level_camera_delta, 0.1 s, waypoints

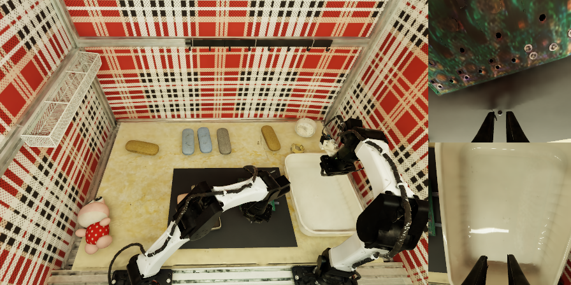R 430 720 452, -2 99 16, 99 0 12, 19. L 163 867 332, -4 100 -8, 93 0 -38, 14. Camera 895, 1 77 64, 100 -1 0

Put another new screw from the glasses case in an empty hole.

R500500500500500499501 L500510501501500500499
